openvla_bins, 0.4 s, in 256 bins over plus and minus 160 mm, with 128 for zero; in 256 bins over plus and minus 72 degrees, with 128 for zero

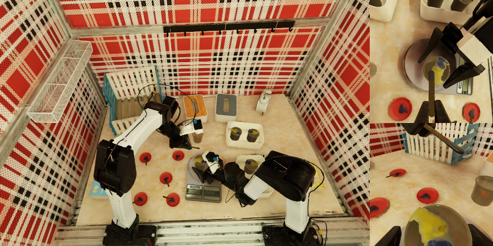R 69 180 889, -73 -35 59, 66 -60 45, 73. L 17 97 830, 61 59 53, 4 64 -76, 5. Camera 885, -3 -62 -79

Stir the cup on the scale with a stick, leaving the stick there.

128 128 128 128 128 128 215 142 130 139 130 131 130 0
